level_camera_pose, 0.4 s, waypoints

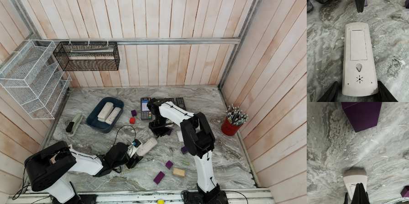R 13 841 448, -13 98 -16, 64 -4 -77, 0. L -93 877 366, 60 63 50, 64 1 -77, 60. Camera 891, -1 77 64, 100 1 0
R503710362487598484564496423000 L477719341560563550564501423060

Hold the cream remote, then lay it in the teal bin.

R500711361485598487563500422000
